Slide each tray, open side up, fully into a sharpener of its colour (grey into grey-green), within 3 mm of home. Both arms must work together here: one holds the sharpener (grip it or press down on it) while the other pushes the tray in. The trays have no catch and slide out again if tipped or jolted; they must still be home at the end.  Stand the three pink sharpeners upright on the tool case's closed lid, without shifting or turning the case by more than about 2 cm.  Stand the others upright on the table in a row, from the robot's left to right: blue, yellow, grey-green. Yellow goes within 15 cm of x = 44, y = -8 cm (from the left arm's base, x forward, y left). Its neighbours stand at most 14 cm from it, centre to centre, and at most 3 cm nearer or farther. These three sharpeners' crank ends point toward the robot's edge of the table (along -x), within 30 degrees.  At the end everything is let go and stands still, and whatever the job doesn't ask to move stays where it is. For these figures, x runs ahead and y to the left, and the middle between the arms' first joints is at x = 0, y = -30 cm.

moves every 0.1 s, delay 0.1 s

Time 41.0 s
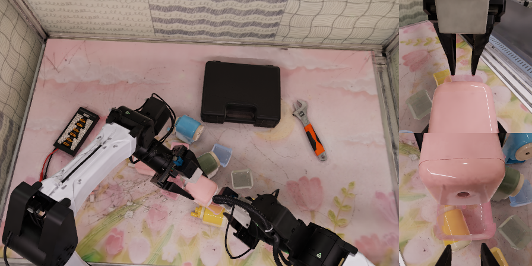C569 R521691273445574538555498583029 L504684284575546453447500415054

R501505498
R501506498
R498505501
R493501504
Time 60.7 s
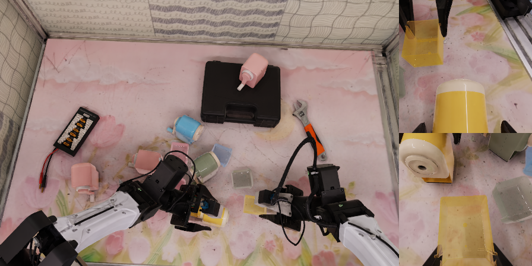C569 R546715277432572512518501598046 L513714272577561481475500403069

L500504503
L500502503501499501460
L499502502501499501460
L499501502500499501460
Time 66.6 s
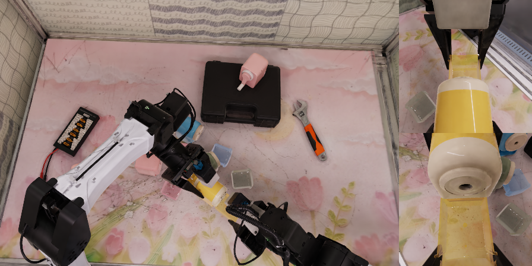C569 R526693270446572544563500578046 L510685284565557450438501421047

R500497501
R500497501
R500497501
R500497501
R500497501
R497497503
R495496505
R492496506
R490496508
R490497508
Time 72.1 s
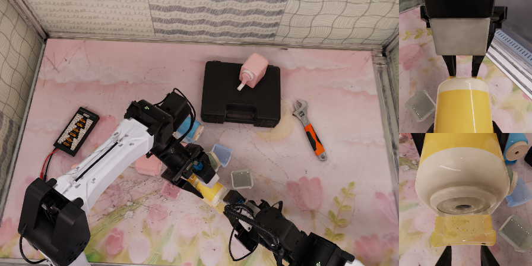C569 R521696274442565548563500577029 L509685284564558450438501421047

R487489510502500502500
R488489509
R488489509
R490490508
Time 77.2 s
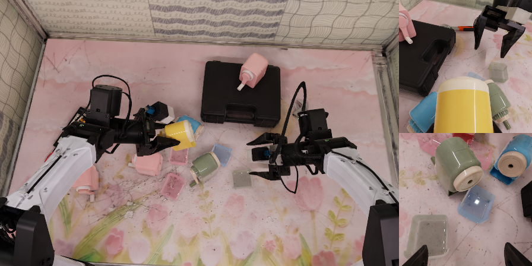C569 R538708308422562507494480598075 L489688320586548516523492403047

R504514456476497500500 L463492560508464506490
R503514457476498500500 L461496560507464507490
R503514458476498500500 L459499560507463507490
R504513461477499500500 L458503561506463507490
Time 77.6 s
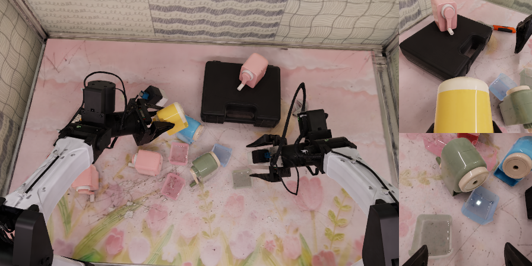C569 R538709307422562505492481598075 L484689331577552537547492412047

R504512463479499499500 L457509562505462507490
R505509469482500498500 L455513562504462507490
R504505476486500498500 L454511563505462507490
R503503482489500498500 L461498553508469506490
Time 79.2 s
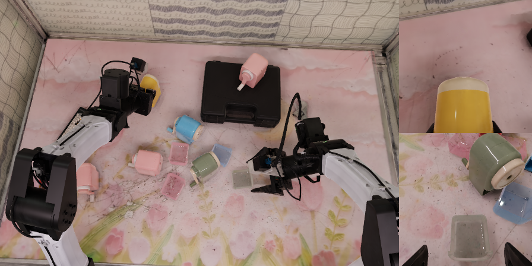C569 R538712297422561492491501600075 L464713362527569567594495467047

L478487527512487504490
L479489525511488504490
L479492523510489504490
L480494521509489504490
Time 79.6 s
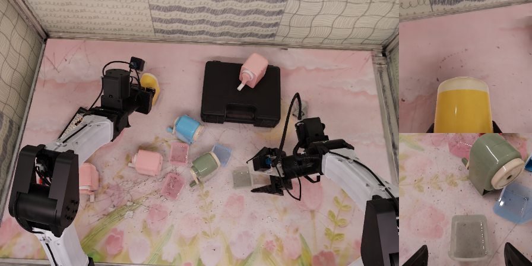C569 R538712297422561492491501600075 L464713364526567570595495470047

L480495519509489504490
L480494517508490504490
L480494516507490504490
L480494515506490505490
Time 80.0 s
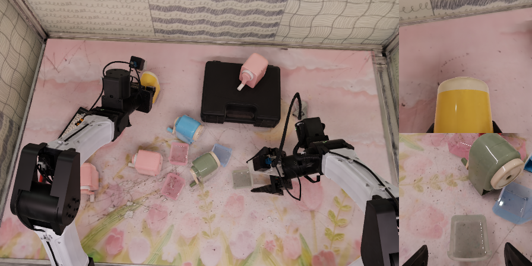C569 R538712297422561492491501600075 L464714366525565571595495470047

L480494515506490505490
L480494515506490505490
L481494514506491504490
L484494511505492504490
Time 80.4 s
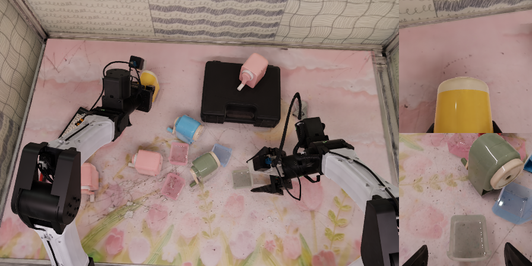C569 R538712297421561492491500600075 L463714367523564573596497472047

L488493508504494503490
L491493506503496502490
L494493505503498501490
L497494504
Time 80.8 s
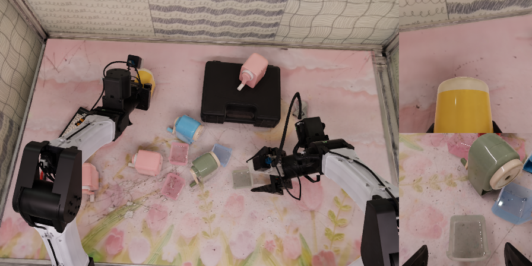C569 R538712297421561492491500600075 L460714369517563576598501478047

L499494503
L501495502
L502496501
L502497500
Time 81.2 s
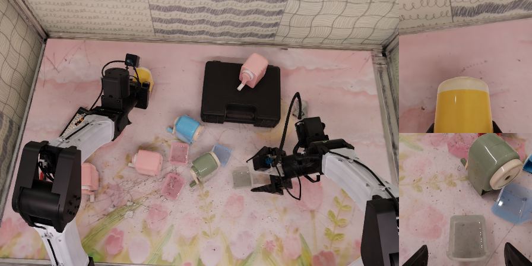C569 R538712297421561492491500600075 L459713369516562577598501479047

L502497500
L501498500
L501498500
L501498500
hold
L501498500
L501498500
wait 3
R500512501 L501502500
R499523503 L501505500
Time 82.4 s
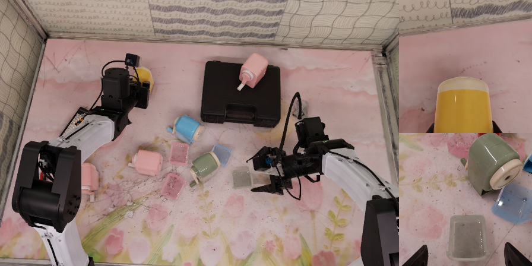C569 R538712298421561492491500600075 L459713369517562577598501478047

R499531502 L500507500
R500532499 L500510499
R500526497 L500511498
R500519498 L500513497
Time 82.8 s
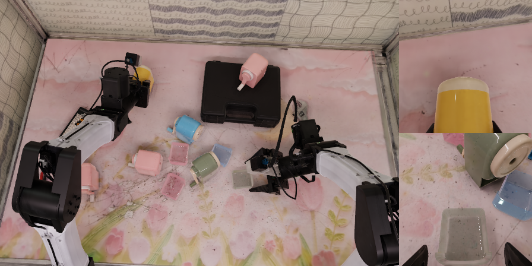C569 R538721299422562492491501600075 L460712370517560578598501478047

R500512498 L500514496
R501507496 L500515496497500500490
R501505494 L500515496496500500490
R501505493 L500515495496500500490
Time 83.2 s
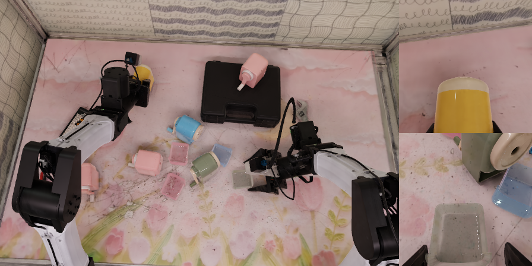C569 R538723300421561493491499600075 L460711371517559579598501478047

R501505493 L499513496497500500523
R501505493 L499508496497500500523
R501503494 L499501496498500500521
R501502497 L499498496
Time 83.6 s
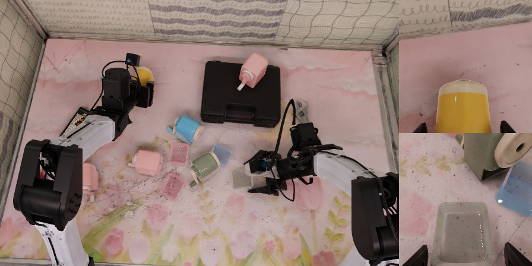C569 R538724299421561493491500600075 L460713371517560578598501478068

R500501499499501500460 L497487487
R500500499500501500460 L496476479
R500500499500501500460 L494465470
R500500499500501500460 L493457465
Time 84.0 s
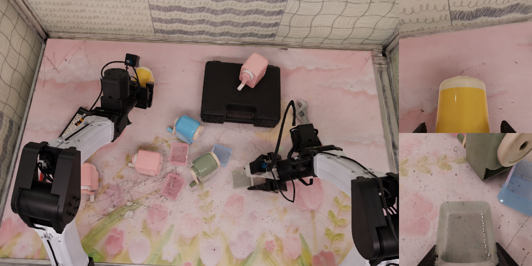C569 R538724298421561493491500600054 L459711368517561578597501478068

R500500500500501499460 L493458463
R501500500500500499460 L494475469496499501500
L498480472494501501500
L502481473492502501500
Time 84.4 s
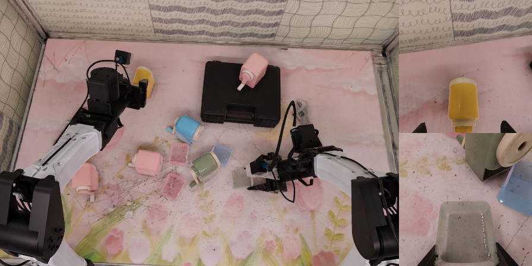C569 R538724298421560493491500600054 L458694361518557580597501478068

L506476472492503502500
R501495500 L517474468493507502510
R501489500 L526476465495511502510
R501484500 L535484460494514502505
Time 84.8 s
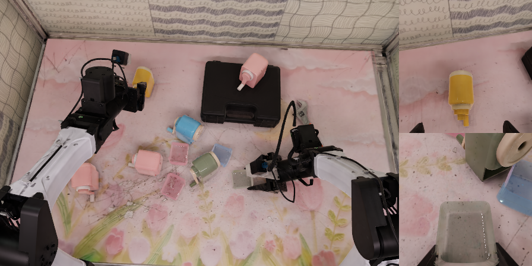C569 R539724298421561493491500600054 L460688355520560577597501474077

R500484501 L527493466494512501500
R497477499501502501490 L526501463493512502500
R496472498501504502490 L526507460492513502500
R495466495502506503490 L531508454492514503500
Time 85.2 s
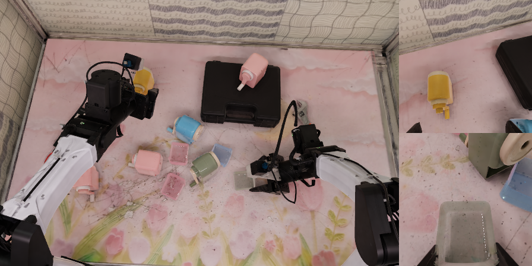C569 R540720297423564495493501600054 L468684347529561574593501463077

R495473494500504503490 L527504461493512502500
R493477487499508503490 L526502462494512502500
R492480481499511503490 L526503462494512503500
R491477475499515504490 L530506456494514504500
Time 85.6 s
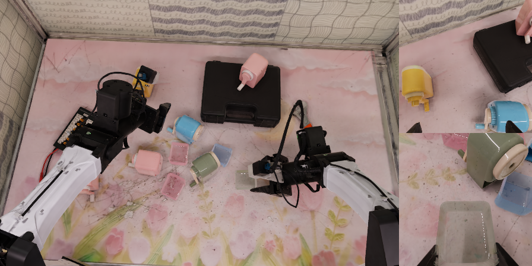C569 R539715291423564499501502600054 L477684339537563568588501452077

R491477488502512504490 L525506461494512503500
R491477494503513505490 L523507461494512503500
R491479492502515504490 L523507461494512503500
R491478483501516504490 L527508456494514504500
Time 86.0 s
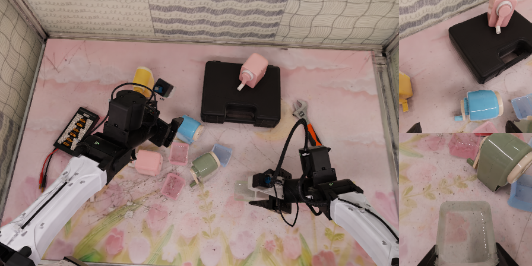C569 R538710285424564509513502599054 L485684331544565563582501442077

R491478491502513504490 L522507462494512503500
R492477494503514504490 L521507462494512504500
R492480492502516504490 L521509461494512504500
R492479484501517504490 L526511456494514504500
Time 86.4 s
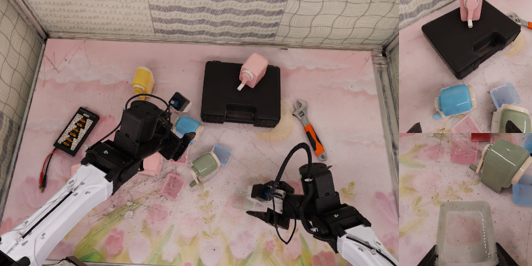C569 R536706278425564519526501597054 L494684322550567555574501432077

R493479491502514504490 L520510462495511504500
R494479493501516504490 L517514464495511504500
R495483490500517503490 L516517466496510504500
R496484485500516502490 L517519464496510504500
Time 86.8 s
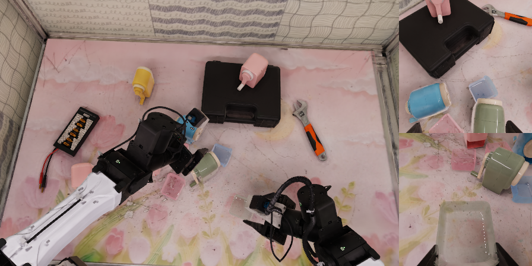C569 R534701272428562530538500592054 L502687313555569548565501424077

R498484492500514503490 L514515470497509503500
R499487497499514502490 L507515481498505502500
R499491498499513501490 L501516489499503502500
R497488496500510502490 L499519491
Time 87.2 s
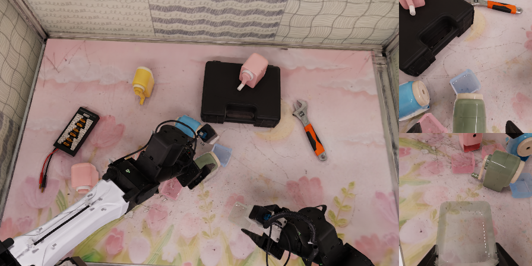C569 R533698266432563538549500587054 L506692307557571542559501419077

R498486499502509503490 L499520491498502502500
R498485502502509504490 L500519492498502502500
R496485503503507504490 L500517492497502502500
R495484502503505505490 L500517492497501502500
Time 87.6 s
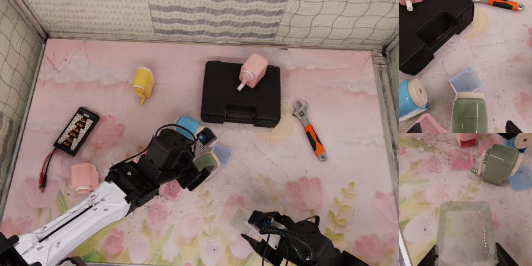C569 R534698264436564542555500584054 L506695306557570542559501419077

R494482502503505505490 L499517491497501502500
R493480501503504506490 L498519491497501502500
R493481501503504506490 L498518491497501502500
R493480503504503506490 L499514491497501502500
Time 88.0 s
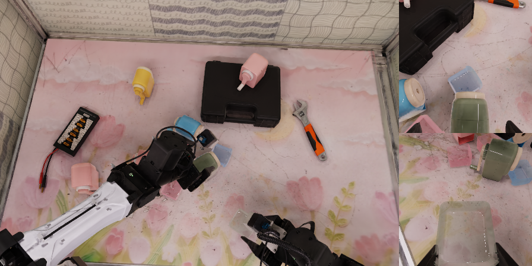C569 R534698262438565544558500582054 L506698306557570543559501419077

R492479505504502507490 L499511492497501502500
R492480505504501507490 L499510492497501502500
R491479505504500507490 L499510491496501503500
R491479504504500507490 L498511491496501503500
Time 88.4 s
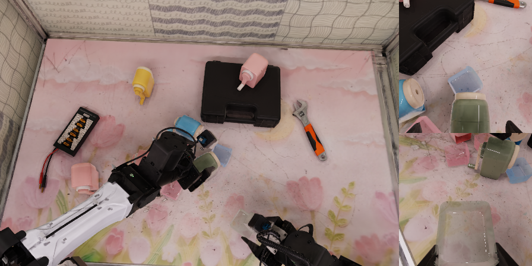C569 R534698262439565545560500580054 L507698307558569543558501419077

R491480504504499506490 L498510491496501503500
R492482504503499506490 L497509492497501503500
R494488503502499504490 L497507494497501502500
R496494501 L498504496
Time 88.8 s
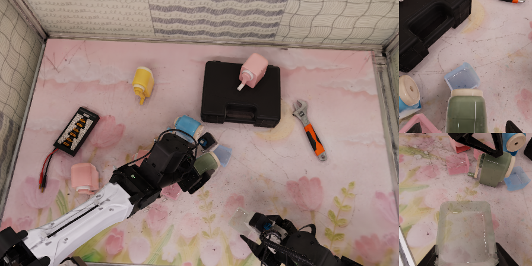C569 R533694263436561547560500580054 L507700305557572541558501418077

R498498500 L499501498
L499500500
hold
hold
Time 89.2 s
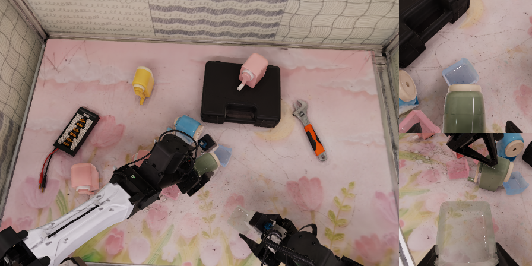C569 R532693264436560548560500580054 L506701304556573540557500418077

hold
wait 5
L501508501
L502518502
L502526502
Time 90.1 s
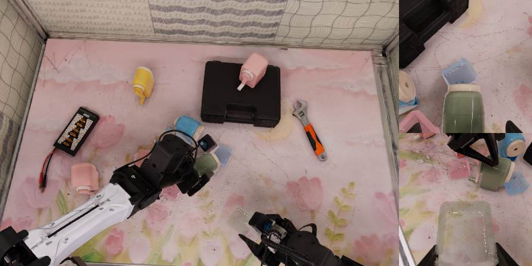C569 R532693263435560547559500581054 L506702304556573539557500418077

L502529503
L503523504503501498500
L504517506504501497500
L504511506504500497500
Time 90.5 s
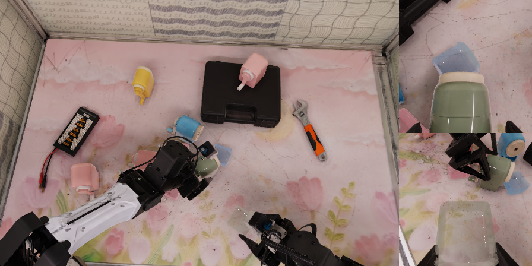C569 R532693263436560547559500581054 L506713303555575537556499417077

L504508507504500497500
L503503506504500497500
L503499506503500498500
L502497505502499498500
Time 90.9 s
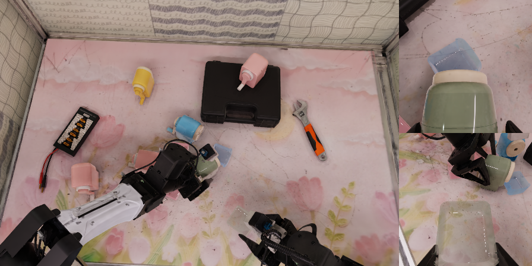C569 R532693263436560547559500581054 L506716303556574538556500417077

L501497505
L501497504
L501498504
L501498503
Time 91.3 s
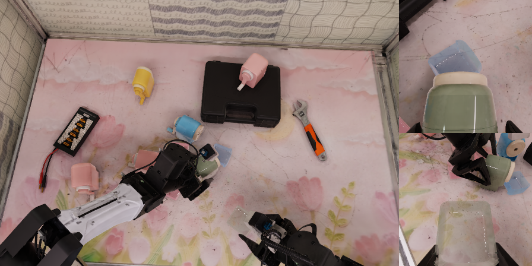C569 R532693263436560547559500581054 L507715304557573538556500417077

L500499503
L499500502500499500460
L499501501500499500460
L499501501500500500460
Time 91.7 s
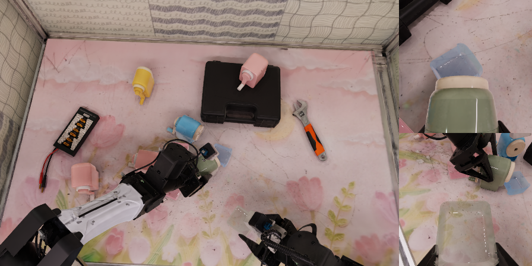C569 R532693263435560547559500581054 L507715304557572539556501417058

L499500500500500500460
L499500500500500500460
L500500500500500500460
L500492500
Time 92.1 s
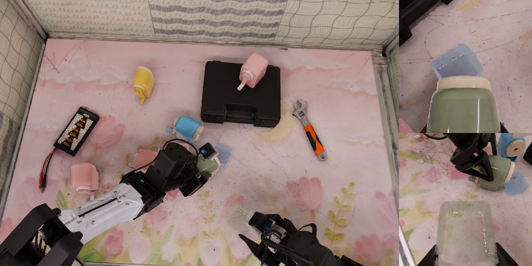C569 R532693263435560547559500581054 L507715304557572539556501417056

L500484500
L499469500
L500455500
L501453501
L502454498503508498490
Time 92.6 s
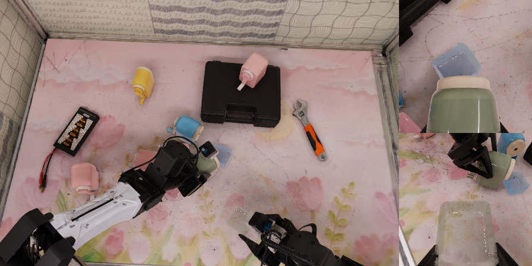C569 R532693263436560547559500581054 L507708304556573538556500417056

L500463491502516498490
L499470485501523499490
L501470482502528498490
L504469479503531497490
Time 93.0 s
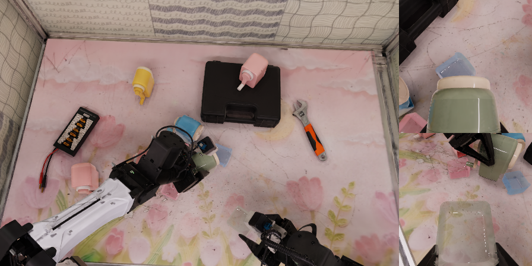C569 R532693263436560547559500581054 L505703303561574529544499410056

L505469478503532496490
L505469476503533496490
L505470476503533495490
L504473475502534495490
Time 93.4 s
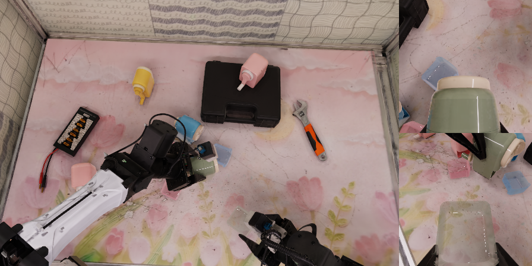C569 R532693263436560547559500581054 L505697299567573513518500402056

L503478473501534496490
L502482472499534497490
L501483470498533497490
L500482469497533497490
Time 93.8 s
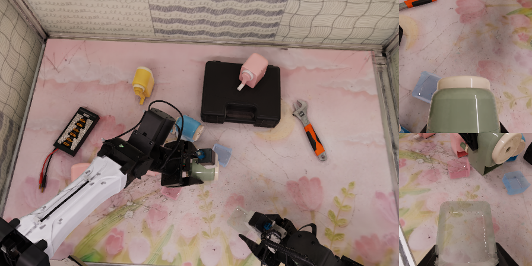C569 R532693263436560547559500581054 L506693295569572494489502401056

L499481469497533497490
L498481468496532496490
L496481468496531496490
L495483469495527497490
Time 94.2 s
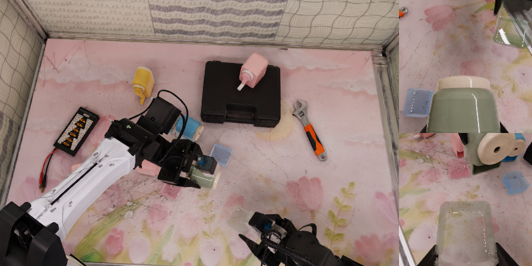C569 R532693263436560547559500581054 L506690291565572476461503408056

L496483471494523497490
R494500504 L496484474494518497490
R489501508 L497485475493514497490
R488500508 L499486478494510497490
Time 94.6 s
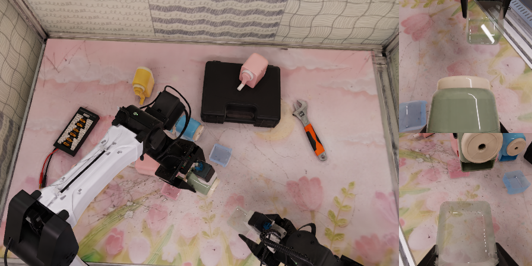C569 R532694264437563546559500581054 L504688289559572465446504416056

R487495509502500503490 L500487481494507497490
R487490509503500505490 L501488484494504497490
R486489509503500505490 L501488486493503497490
R486491509503500505490 L502488487493502497490
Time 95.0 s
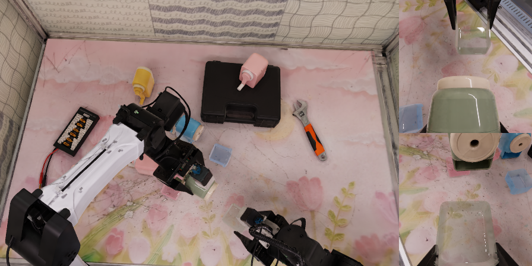C569 R529695266438563546559500581054 L504688287558572463443504418056

R488492508503500504490 L502488486493502497490
R488492507503500504490 L502490488494502498490
R488491507502500504490 L500493491496501499490
R490491507502500504490 L500495494
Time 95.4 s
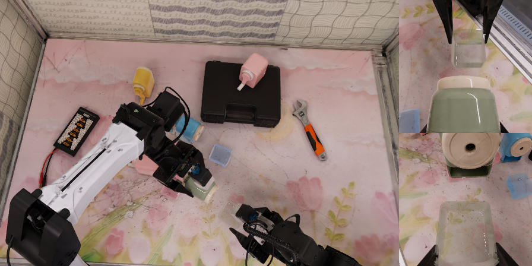C569 R527696267437563546559500581054 L504686285559569459442502419056

R493491506502501504490 L500498496
R495493503502500504490 L500499498
R496493502502500504490
R497493502502500504490
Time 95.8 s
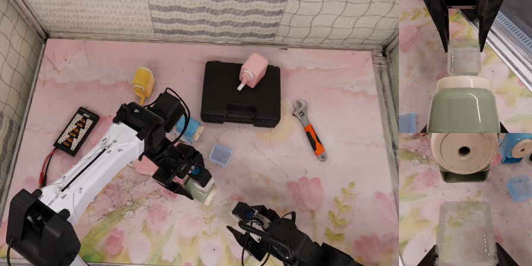C569 R525696268438563546559500581054 L504685284559569457441500419056

R497494502502500503490
R498495501
R499497501
hold
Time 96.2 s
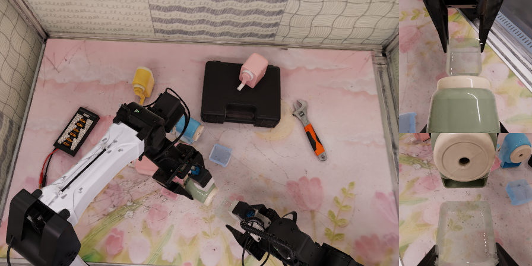C569 R525694269436561547559500581054 L504685284559569457441500419056

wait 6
R500502499
hold
R501502499
hold
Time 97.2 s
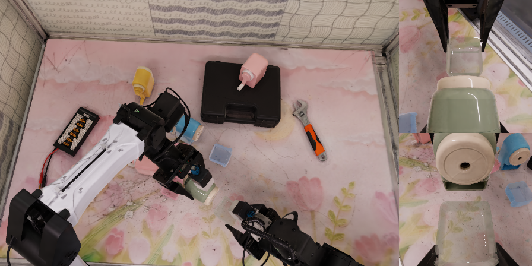C569 R525694269436560547559500581054 L504685284559569458441501419056

hold
hold
hold
R501502500
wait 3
R495502504501500500490
R489501509502499501490
R486500511
R485498511
R487489508502499502490
R488478507502499504490
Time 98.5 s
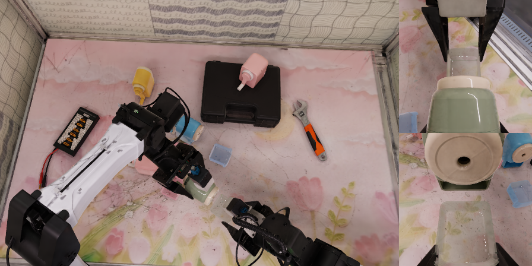C569 R522697271437563546559499581054 L504685284559569458441501419056

R489476506503500505490
R492481505502500504490
R495491502
R496492503
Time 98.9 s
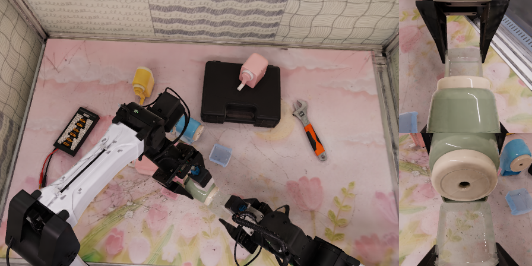C569 R521694272436560547559499581054 L504685284559569458441501419056

R496492502
R497492503
R497492503
R497494502
R496497503
